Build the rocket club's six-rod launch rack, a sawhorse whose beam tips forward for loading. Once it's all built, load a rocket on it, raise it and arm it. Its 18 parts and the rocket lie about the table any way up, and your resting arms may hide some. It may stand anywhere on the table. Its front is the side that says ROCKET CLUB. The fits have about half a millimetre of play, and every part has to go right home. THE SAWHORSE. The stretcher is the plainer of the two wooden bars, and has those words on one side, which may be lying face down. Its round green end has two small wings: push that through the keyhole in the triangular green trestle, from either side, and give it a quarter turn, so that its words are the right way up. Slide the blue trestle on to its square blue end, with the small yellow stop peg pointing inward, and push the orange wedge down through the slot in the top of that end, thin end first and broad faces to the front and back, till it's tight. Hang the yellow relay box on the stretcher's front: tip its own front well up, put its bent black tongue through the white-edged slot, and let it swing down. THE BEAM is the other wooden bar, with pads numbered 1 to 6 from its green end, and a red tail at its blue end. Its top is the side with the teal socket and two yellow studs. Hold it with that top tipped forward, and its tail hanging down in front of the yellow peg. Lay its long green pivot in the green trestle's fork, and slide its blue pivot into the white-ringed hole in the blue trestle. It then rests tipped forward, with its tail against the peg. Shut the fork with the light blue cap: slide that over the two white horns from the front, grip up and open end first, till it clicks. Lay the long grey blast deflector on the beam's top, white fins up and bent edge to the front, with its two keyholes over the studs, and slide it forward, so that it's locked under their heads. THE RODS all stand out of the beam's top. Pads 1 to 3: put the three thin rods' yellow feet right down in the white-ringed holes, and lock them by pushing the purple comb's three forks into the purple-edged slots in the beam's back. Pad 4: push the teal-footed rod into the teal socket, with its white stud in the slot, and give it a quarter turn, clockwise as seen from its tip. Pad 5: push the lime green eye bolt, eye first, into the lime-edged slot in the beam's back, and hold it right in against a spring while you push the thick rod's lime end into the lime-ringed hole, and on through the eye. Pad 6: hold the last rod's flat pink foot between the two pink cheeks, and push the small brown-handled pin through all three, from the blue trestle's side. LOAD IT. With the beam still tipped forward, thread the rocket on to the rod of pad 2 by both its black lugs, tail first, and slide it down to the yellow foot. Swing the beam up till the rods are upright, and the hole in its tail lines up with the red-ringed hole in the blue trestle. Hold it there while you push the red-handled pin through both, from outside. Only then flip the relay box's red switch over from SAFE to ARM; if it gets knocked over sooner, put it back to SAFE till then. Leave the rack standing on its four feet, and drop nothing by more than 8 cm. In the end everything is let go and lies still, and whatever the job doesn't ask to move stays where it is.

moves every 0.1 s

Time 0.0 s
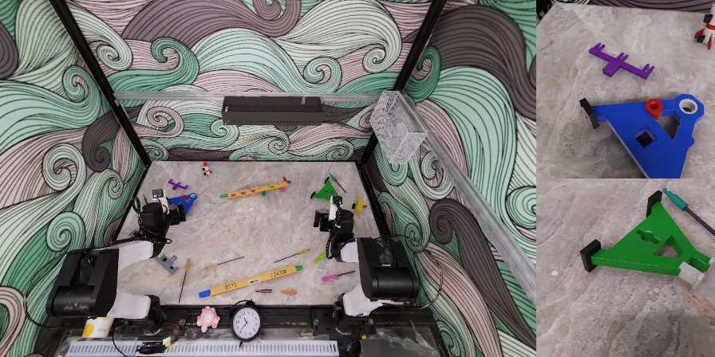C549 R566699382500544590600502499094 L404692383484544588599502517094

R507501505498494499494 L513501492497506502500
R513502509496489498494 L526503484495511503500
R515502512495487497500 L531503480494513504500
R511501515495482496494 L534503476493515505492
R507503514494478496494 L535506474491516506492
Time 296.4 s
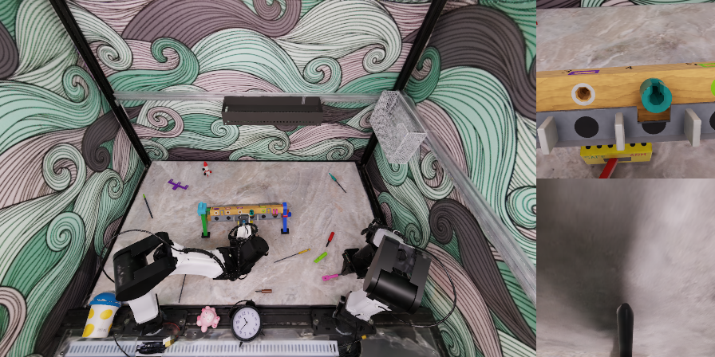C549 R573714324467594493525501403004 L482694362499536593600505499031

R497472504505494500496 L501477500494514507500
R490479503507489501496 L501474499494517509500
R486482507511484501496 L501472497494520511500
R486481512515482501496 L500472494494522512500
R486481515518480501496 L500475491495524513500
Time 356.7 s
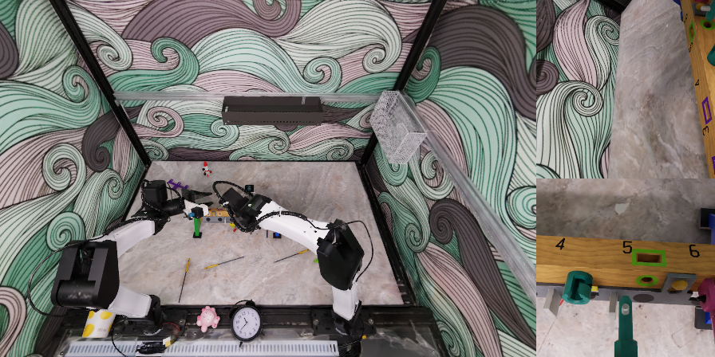C549 R488683364497586550600500507011 L451672377584528547503584445036

hold
R493501496500501500490
R487502494500502500490
R488502495
R486508493500503499490
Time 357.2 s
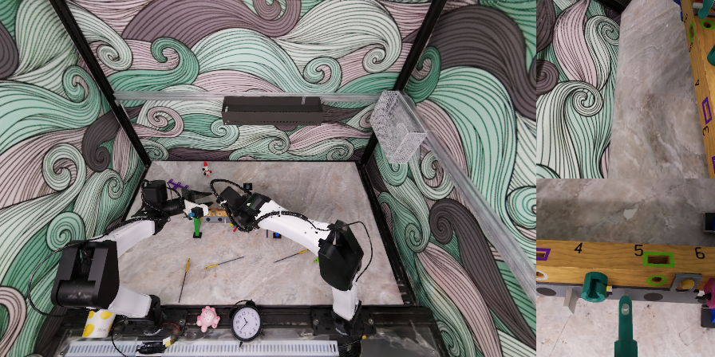C549 R485680363495585552600502506011 L451672377584528547503584445036

R489515493499504498490
R489517494499504497490
R492517496498503497490
R492516496499503497490
R492515496499503497490
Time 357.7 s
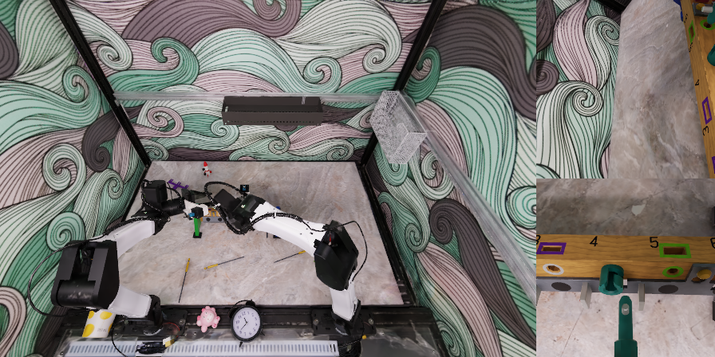C549 R482680361496585552600503504011 L451672377584528547503584445036

R490516495499503496490
R489516495499503496490
R493517496499503496490
R497517497498503496490
R499516498498502496490
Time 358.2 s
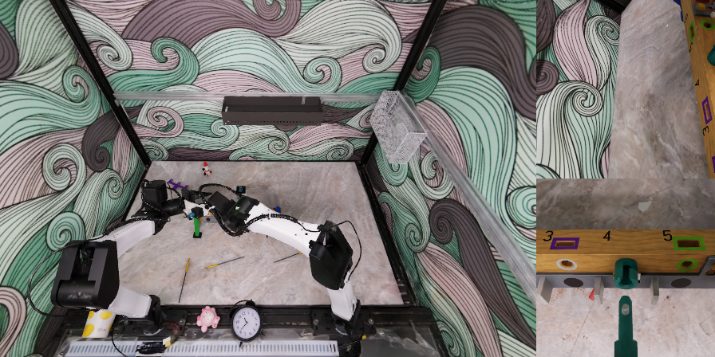C549 R479680360497585552600503502011 L451672377584528547503584445036

R499515499499502497490
R499516499499502497490
R499516499499501496490
R499515498499501497490
R499510498
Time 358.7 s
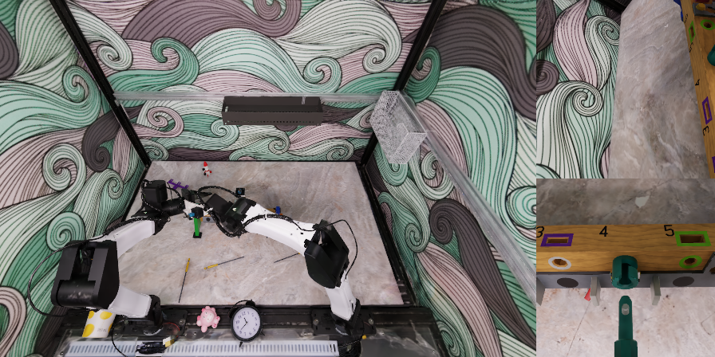C549 R479683360499586552600500501011 L451672377584528547503584445036

R500504499
hold
hold
hold
hold
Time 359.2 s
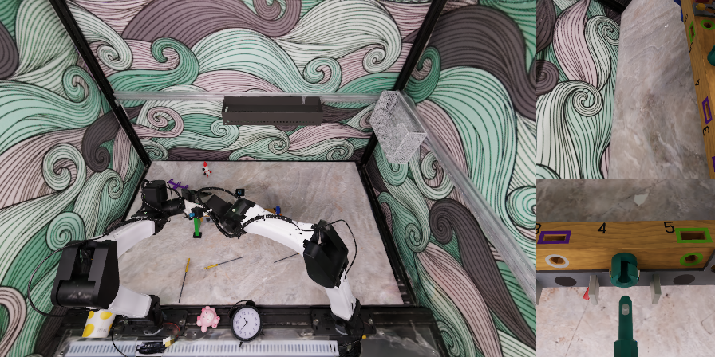C549 R479684360500586552600500500011 L451672377584528547503584445036

hold
hold
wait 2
R500500503
R501501505
R500501507
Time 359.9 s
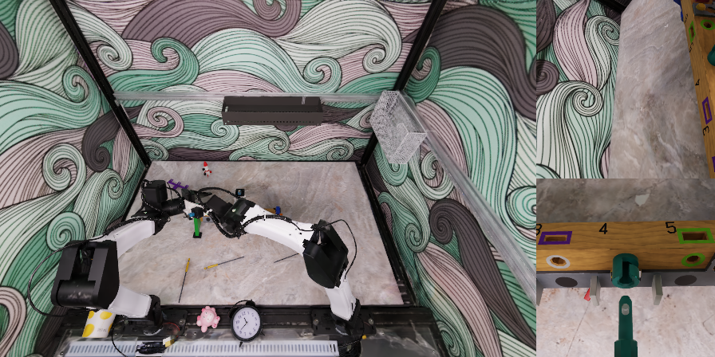C549 R479684360500586552600500500011 L451672377584528547503584445036

R500502508
R500502506
R500502506
R499501504
R499501504
R499501504
R499501504
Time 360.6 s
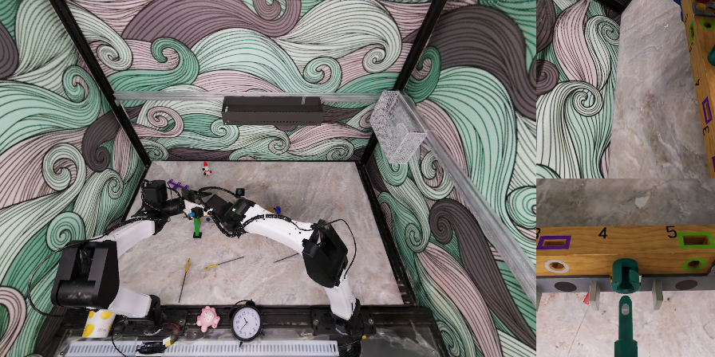C549 R479685361500585552600500500011 L451672377584528547503584445036

R499501503
R498499502
R497497501
R497497501
R498498500
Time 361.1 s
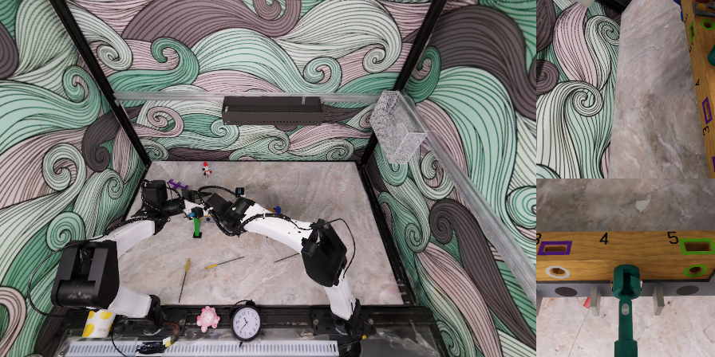C549 R479684362500585552600500501011 L451672377584528547503584445036

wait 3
R500500496
R500499493
R500499492499500499490
R502499493
R502499494
R502500497
R502500499
R502501501
R502502502
R501502501
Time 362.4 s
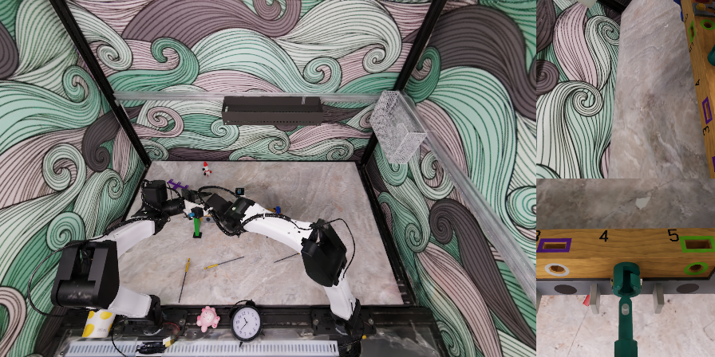C549 R479685362500586551600500501011 L451672377584528547503584445036

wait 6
R500501501
R500501502
R500502503
R500502502
hold
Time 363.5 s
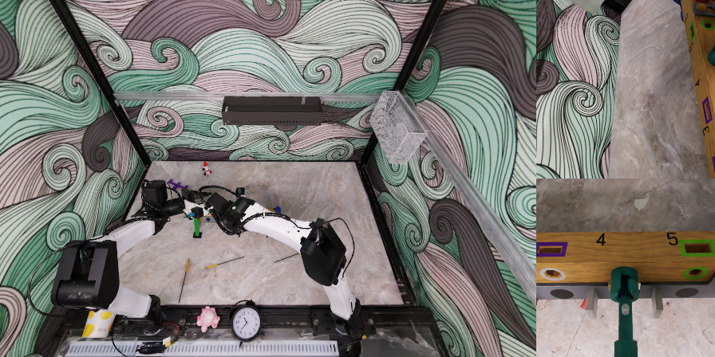C549 R479685362500586551600499501011 L451672377584528547503584445036

R499501501
R499501502
R500502503
R500502504
R500501503
R499501502
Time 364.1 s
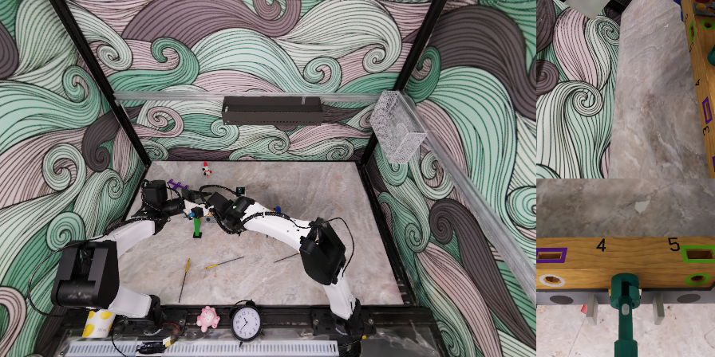C549 R479686364500586551600499501011 L451672377584528547503584445036

hold
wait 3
R500501502
R500503504
R500504506
R500504507
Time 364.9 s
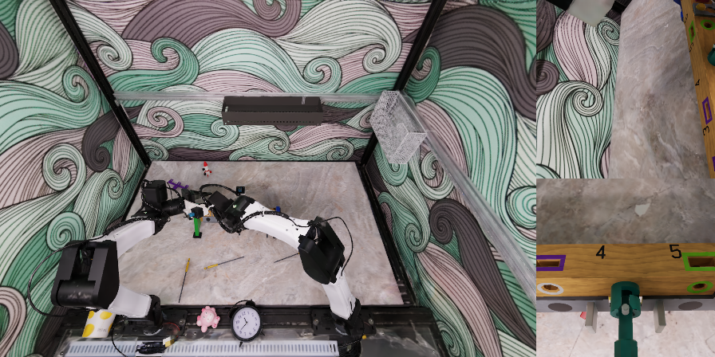C549 R479687365500586551600499501011 L451672377584528547503584445036

R500504507
R500504507
R500504506
R500504506
R500503504
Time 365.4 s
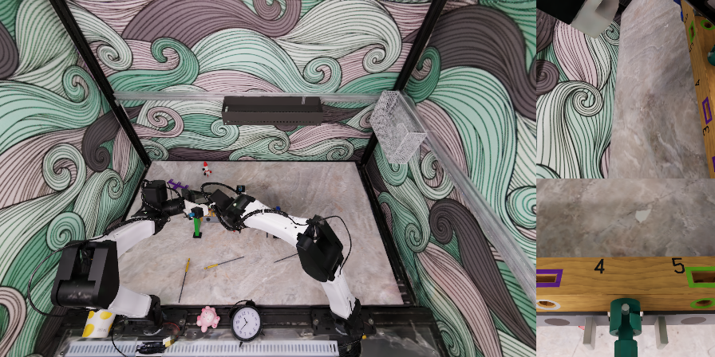C549 R479688367500586551600499501011 L451672377584528547503584445036

R500503504
R500503504
R500503504
R500503504
R500503504
R500503503
R500503503
R500503503
R500502503
R499503503
R499503503
R500502503
R499501500
R499501498500500500490
R499501498500500500527
R499501498500500500527
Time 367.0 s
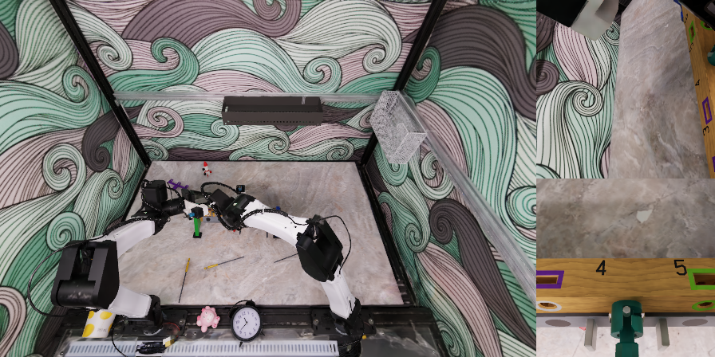C549 R479688367500586551600499501016 L451672377584528547503584446036

R499500497499500500520
R500495493
R500493492
R501493493
R501481487 L493498493493497498500
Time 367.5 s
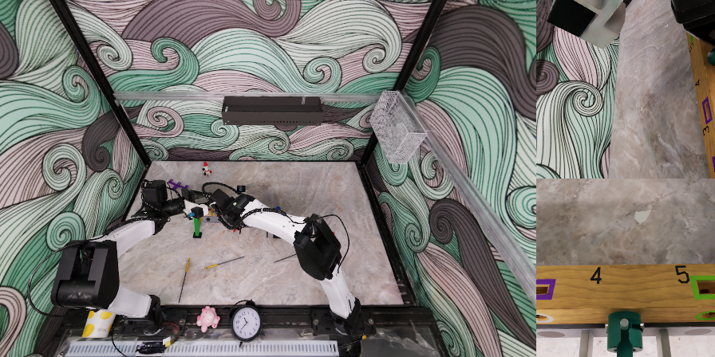C549 R479690368501587550600498500036 L450672377584528547503584445036

R500469481 L485496485486494496500
R503456477502500502500 L481496480480492494500
R508448476503502502500 L482500478476491493500
R511456482503503502500 L489508481477494494500
R517458485505505501500 L496512484477495494500
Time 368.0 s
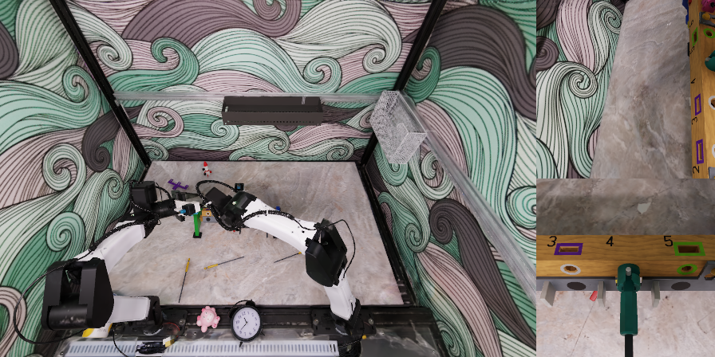C549 R478678361499586550600501502036 L445667373580530551512576436036

R524462486505506500500 L499512486478495494500
R528460485506507500500 L500509488479494494500
R531458482507506501500 L503507491479493494500
R534459480508506501500 L505507493479493495500
R534465480508506501500 L506508495479492495500
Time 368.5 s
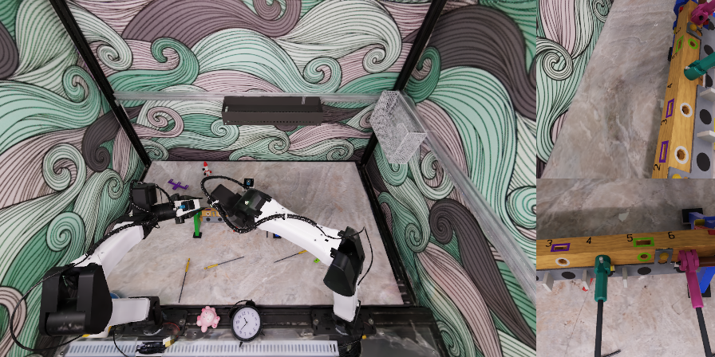C549 R487663355498583556600505496036 L445670370579537549523557421036

R535472476507505500500 L508507495480492496500
R535478474507505500500 L508506495480491495500
R533482474506504500500 L507505496481491496500
R533485472506503501500 L506505497482491496500
R533489470506502502500 L507505497482490496500
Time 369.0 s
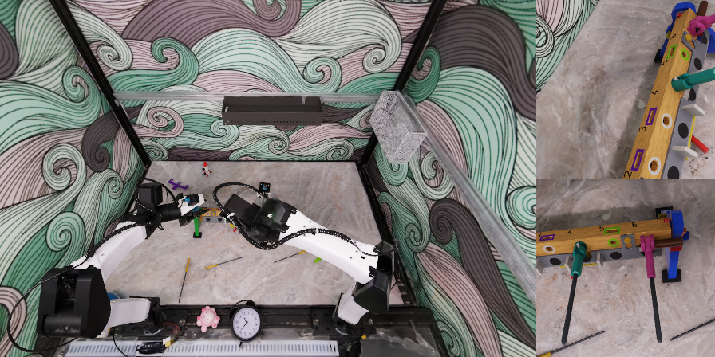C549 R498654343496579561599510494036 L448671369576543548534538414036

R533493469506501502500 L507505497482490496500
R534497470506500503500 L507505496482490496500
R535502472506500503500 L506504497483489496500
R535506473506500503500 L506504497483489496500
R534510476506500504500 L506504497483489496500
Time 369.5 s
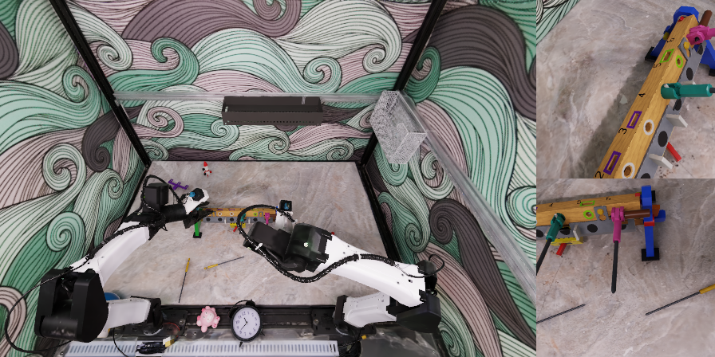C549 R509654331490577563599514498036 L451672368574548548544521412036

R534514478506500505500 L506504497483488496500
R534516480506500506500 L506504497484488497500
R531519483506500507500 L507504497484488497500
R530522487506500507500 L506504498484488496500
R529526489506500507500 L506503498484487496500
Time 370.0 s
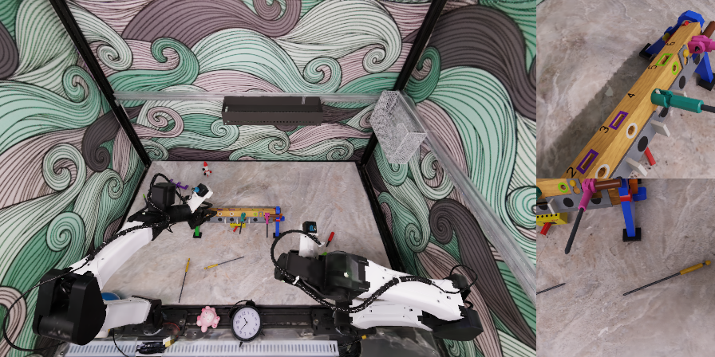C549 R525663320481573565598522504036 L454673367569554548557500418036

R518517495505501505500 L507505498483485496500
R508507500505502503500 L509505497481484495500
R501500505504503501500 L509505497480482495500
R500501504503502500500 L508505498480480495500
R500501504503502500500 L508507498480479495500
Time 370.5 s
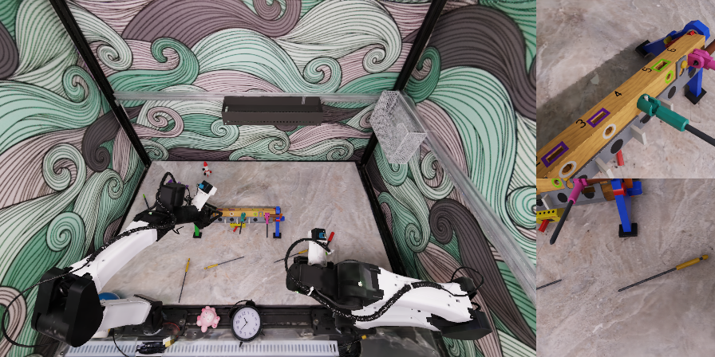C549 R528666318477571566596526505036 L458674365565559548568482429036

R501501504503502500500 L508508498480478495500
R501501504503502500500 L508509499480477494500
R501501502 L508508500481476494500
L508509500482476494500
L508511500482475495500
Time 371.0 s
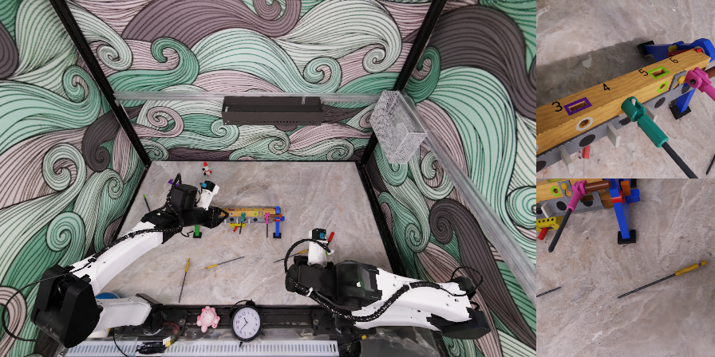C549 R528666319479569569596526503036 L464675364558565550581461456036

L508511500482475495500
L507511501483474494500
L507511501484474494500
L506512501485473494500
L507511501486473494500
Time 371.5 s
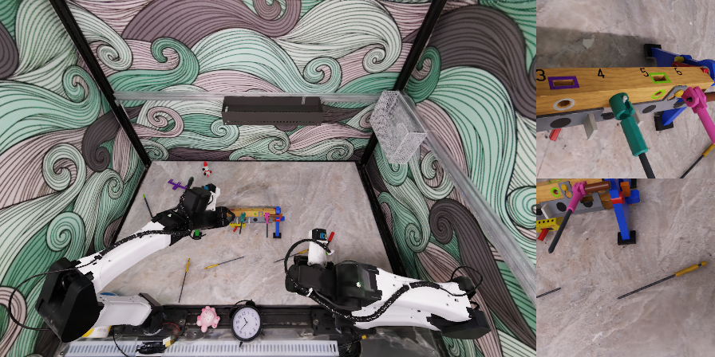C549 R528666319479569569596526503036 L469677362550569552584447488036

L507510501487473494500
L506509501488474494500
L504509502490476494500
L503509502492479495500
L502509502493480496500
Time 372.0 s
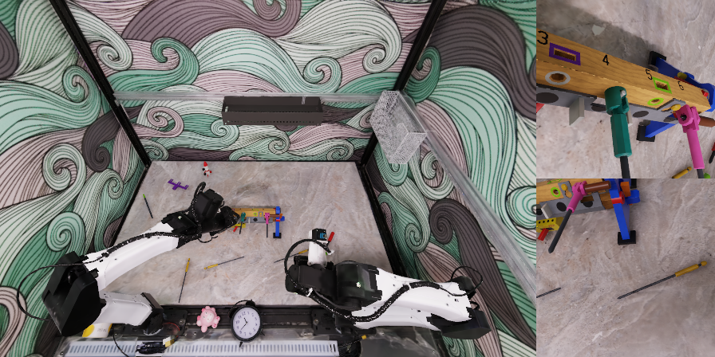C549 R528666319479569569596526503036 L473679361543572555578440517036

L504509502494481496500
L504508503494481496500
L502506503496485498500
L499505504498490499500
L497504504499494501500
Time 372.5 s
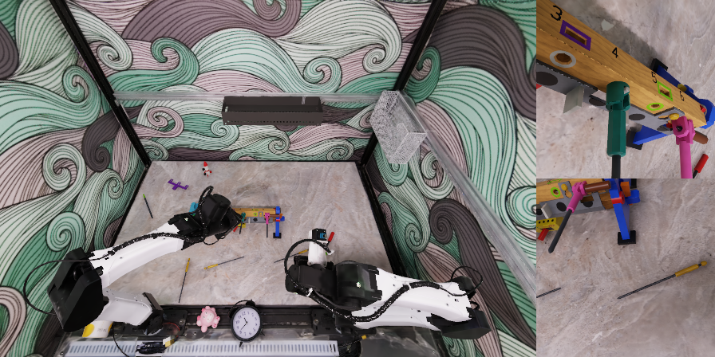C549 R528666319479569569596526503036 L475680361539572557570437532036

L497505504500496502500
L497505503500497503500
L497505503500498503500
L498504502500499503500
L499502501
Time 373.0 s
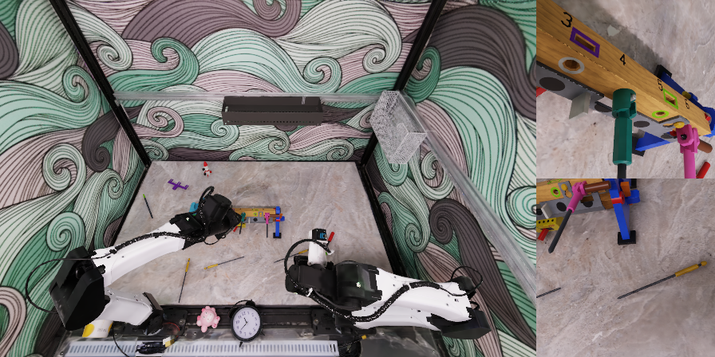C549 R528666319479569569596526503036 L474681362537573558570437535036

hold
hold
L500502499
L500502499
L500502499
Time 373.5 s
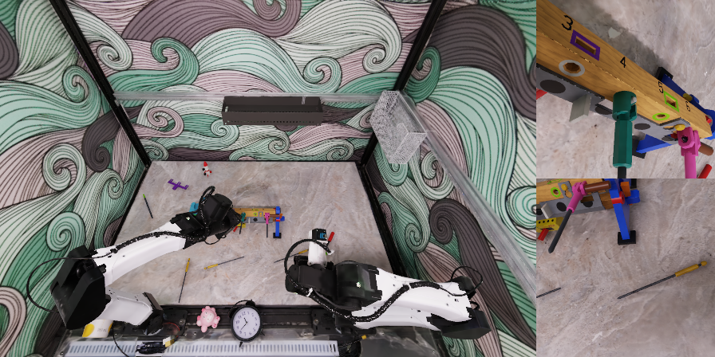C549 R528666319479569569596526503036 L474681362536573558570438535036

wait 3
L503505503502500500500
L506510506503500501500
L507513509503500501500
L506514510
L503509508
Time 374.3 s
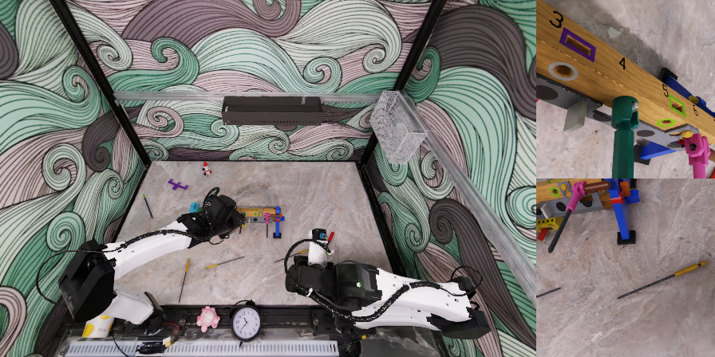C549 R528666319479569569596526503036 L476685364535573558572439534036

L502508508
L501507508
L501509508
L501510507
L502509507
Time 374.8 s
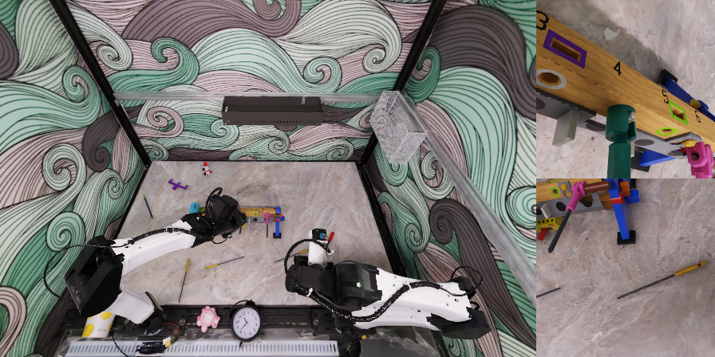C549 R528666319479569569596526503036 L478687365535573559572439533036

L502509508
L501507507
L500504505
L499502504
L499501503
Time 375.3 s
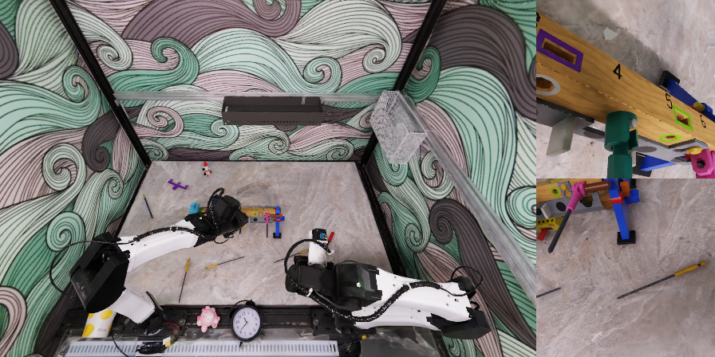C549 R528666319479569569596526503036 L479689366535573559572439532036

L498501503
L498502503
L498502502
L497503501
L497504500
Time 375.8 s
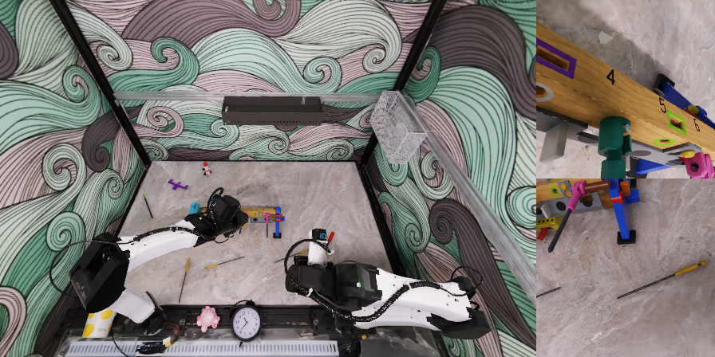C549 R528666319479569569596526503036 L479688367536572560572438532036

L498503499
hold
hold
L500501500500500500464
L500501500500500500464
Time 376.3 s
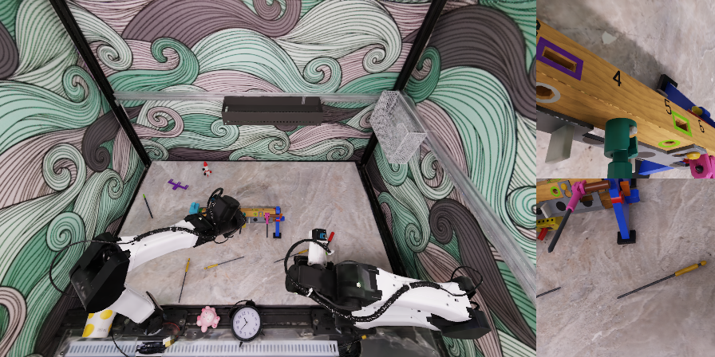C549 R528666319479569569596526503036 L479689367535572560572438532013

L500501500500500500485
L500500500500500499490
L500500500500500499490
L500500500500500500490
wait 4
L501500499500502504490
L501500499500505509490
L501500499501507513490
L501500499501508516490
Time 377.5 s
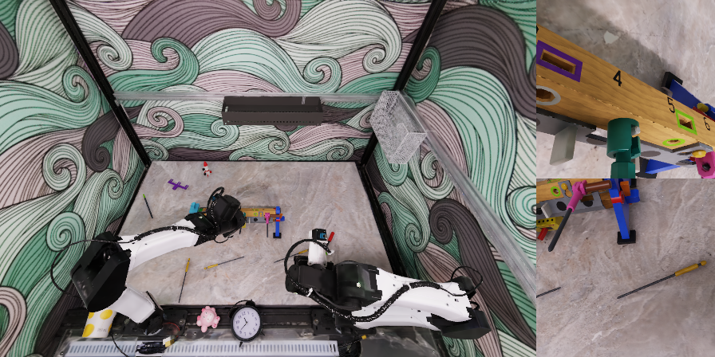C549 R528666319479569569596526503036 L479689367534573559575441530011

L499501500501508518490
L499501501501508519490
L499501501501508519490
L499501501501508519490
L498501501501509519490
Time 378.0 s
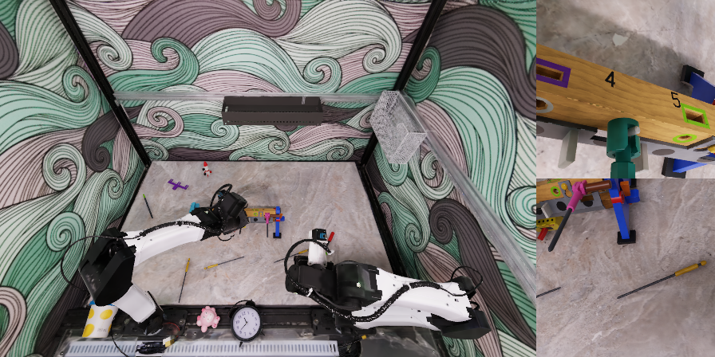C549 R528666319479569569596526503036 L479689367525579556588458521011

L498501501501509520490
L498501500501509520490
L498501500501508520490
L498501501501508519490
L498501501501509519490
